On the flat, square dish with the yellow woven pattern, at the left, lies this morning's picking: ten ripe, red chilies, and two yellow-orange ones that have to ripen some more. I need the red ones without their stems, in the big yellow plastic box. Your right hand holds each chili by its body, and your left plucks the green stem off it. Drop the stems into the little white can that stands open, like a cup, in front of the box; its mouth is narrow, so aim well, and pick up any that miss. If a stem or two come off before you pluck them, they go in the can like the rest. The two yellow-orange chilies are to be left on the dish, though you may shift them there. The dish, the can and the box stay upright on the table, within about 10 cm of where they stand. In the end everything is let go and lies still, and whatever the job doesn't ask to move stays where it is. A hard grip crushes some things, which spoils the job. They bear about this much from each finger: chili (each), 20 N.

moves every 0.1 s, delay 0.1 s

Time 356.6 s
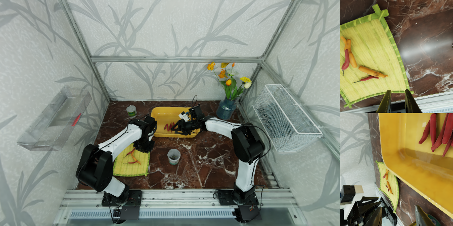C550 R509687372416554504554584503043 L468694338498600497595501469018

R482469458499499519500 L460506503503518498500
R484470468500498517500 L470504504503514498500
R485469472501499518500 L472506504503516498500
R486470473502499519500 L470508505503518498500
R486472464500499519500 L461511504503519498500
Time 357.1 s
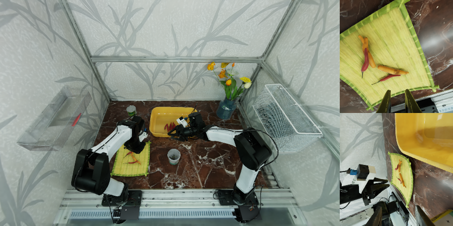C550 R503684360409541503541591499043 L455696339499600497589500455018

R488472471501498517500 L471508504504515498500
R490470478502499518500 L476509505504517498500
R494471485503499518500 L479509506505517498500
R496475483502499517500 L478511505504516498500
R496477483502498516500 L480511504504514499500
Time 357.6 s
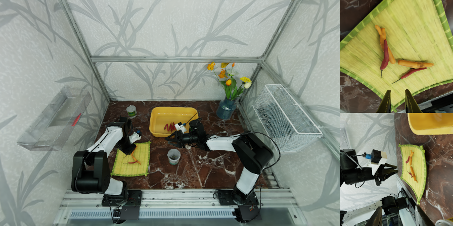C550 R499682351404527501527596496043 L441699340499600497581499442018

R497480485502498513500 L486510504503512499500
R498484489502498510500 L489510504503512499500
R500489492501498506500 L491510504502511499500
R501494493500499504500 L492510502502510499500
R502497493500499503500 L493510502502509499500
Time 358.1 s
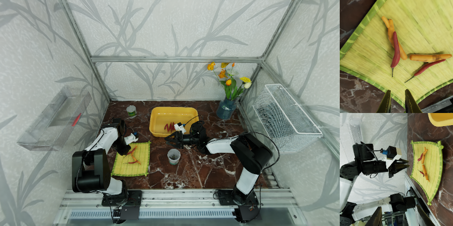C550 R498677349401516501516599498043 L435701340499600498573500431018

R502498493 L493509501502508499500
R502499493 L493509502502508499500
R502499494 L494508502502507499500
R501498496 L497507501501505499500
R500497497 L499506501501503499500
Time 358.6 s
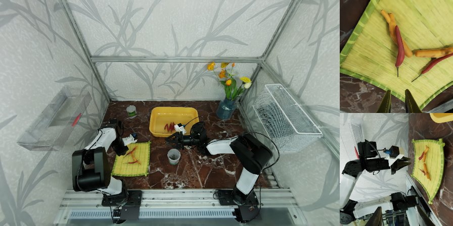C550 R498678347401514501514599497043 L432703341499600499566500425018

R500497498 L500505500
R500498499 L500504500
L501504500
L501504500
L501503500
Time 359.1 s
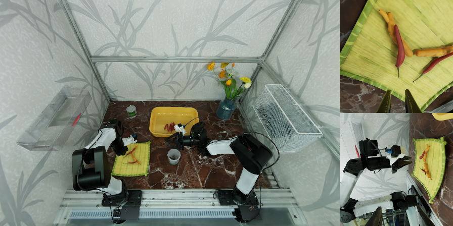C550 R498677347401514500514599498043 L432704341499600499564500423018

hold
hold
hold
hold
hold
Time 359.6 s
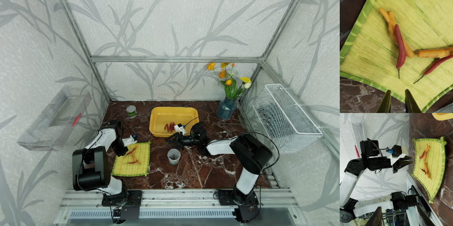C550 R498677347401514500514599498043 L432705341499600499565500424018

hold
hold
hold
hold
hold
hold
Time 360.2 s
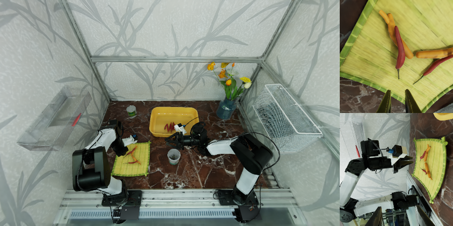C550 R498677347401513500513599498043 L432705341500600500565500424018

hold
L500508499
L499515498
L499520498
L499520501
L499518504
L499516505
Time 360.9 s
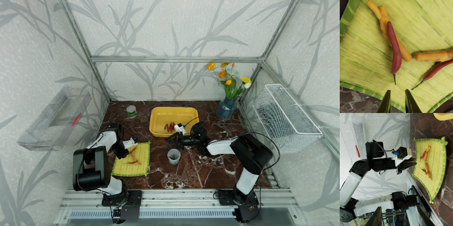C550 R498677347401513500513599498043 L432710339500600499565499424018

L499513505
L499512504
L499512503
L499513502
L499512502
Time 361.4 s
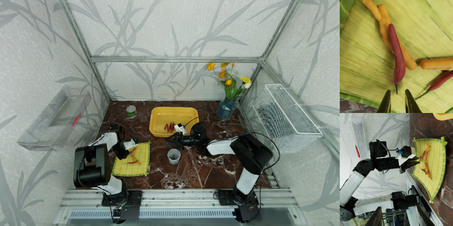C550 R498677347401514500514599498043 L432714340500600500565500424018

L499509502
L499506502
L499505501
L499505500
L500504500
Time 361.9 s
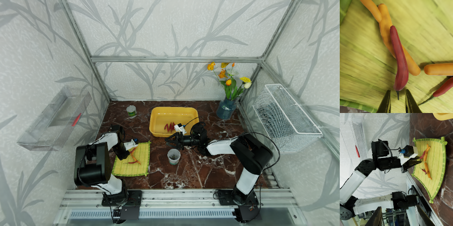C550 R498677347401514500514599498043 L432715340500600501565501424018

L500502500
hold
hold
L500501500500500500495
L500501500500500500495
L500501500500500500495
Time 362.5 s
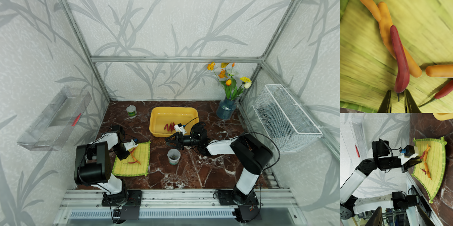C550 R498677347401514500514599498043 L432716340499600501565501424016

L501501499499500500495
L501501498499500500495
L502501497499500499495
L502501497499500499495
L502501496498500499495
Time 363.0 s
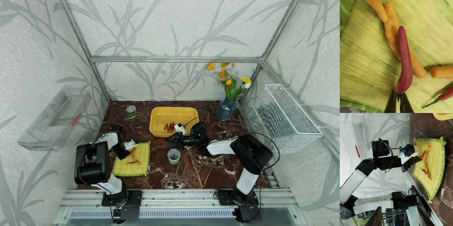C550 R498677347401514500514599498043 L431716341498600502565502424004

L503501495
L502501495
L502501495
L502495495498500499508
L503490496
L503475495
L501460497
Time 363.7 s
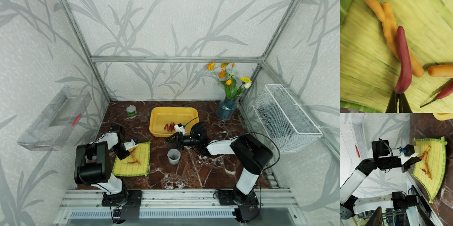C550 R498677347401514500514599498043 L432716340500600499565500424002

L505447505500492500500
L510442507500485500500
L519446503497480500500
L525451497494476499500
L531455495493474499500
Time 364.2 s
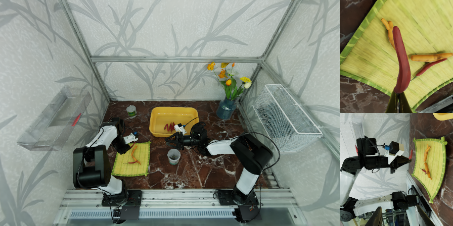C550 R498677347401514500514599498043 L436700342502600495572495431002

L534457495493472499500
L536463495493471499500
L538468495493471500500
L526476496495477500500
L526479498495477500500
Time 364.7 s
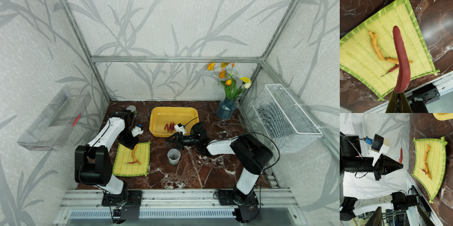C550 R498677347401514500514599498043 L451688341507599487588488453002

L526480499496478500500
L524481502498480501500
L525482502499482501500
L520484502499482501500
L518485503499484500500
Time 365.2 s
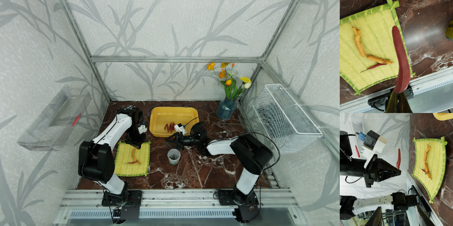C550 R498677347401514500514599498043 L461684340511598481595485474002

L515486504500486500500
L512487504501489500500
L510488504501489501500
L509488504501489501500
L509489504501488500500
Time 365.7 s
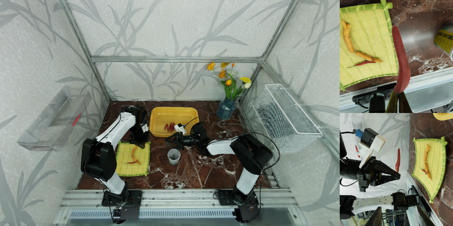C550 R498677347401514500514599498043 L467682340514597479598483488002

L509489504501488500500
L508489504501489500500
L506489505502492500500
L503490504503495501500
L501490504503497501500
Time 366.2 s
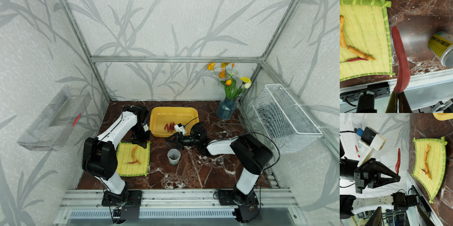C550 R498677347401514500514599498043 L470682340517596477598482500002

L500491504503499501500
L500490505504499501500
L500491505504499501500
L500492504504500501500
L499495502
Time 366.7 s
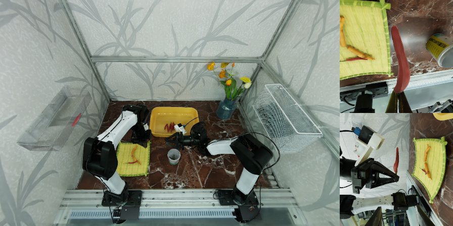C550 R498677347401514500514599498043 L470681341518596478598482502002

L498496500
L497497500
L498497501
L498498501
hold
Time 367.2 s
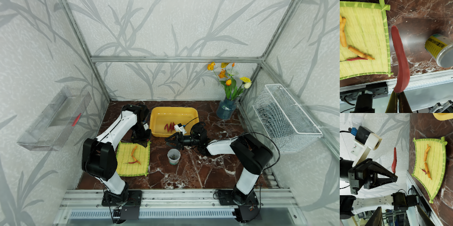C550 R498677347401514500514599498043 L470680341517596480598483502002

hold
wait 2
R488500505497500500500
R475499511493500500500
R461500513491501500500
R453505513490501499500
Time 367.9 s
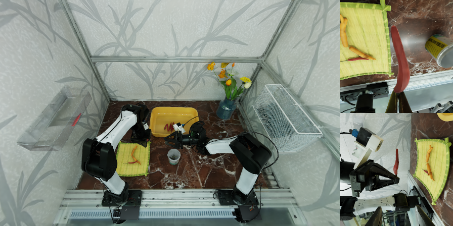C550 R495675348401512500512599497043 L470679341517597480599483501002

R452511510489502498500
R453513509488502497500
R452513509488503498500
R459512507488503498500
R463513505487503498500
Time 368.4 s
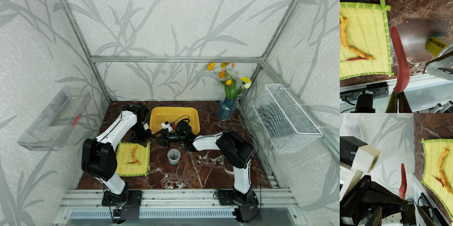C550 R477676351401512498512599488043 L470679341517597480599483501002

R467514504486503497500
R476512504489502498500
R484510502492501498500
R491508500495501499500
R492507499497500499500
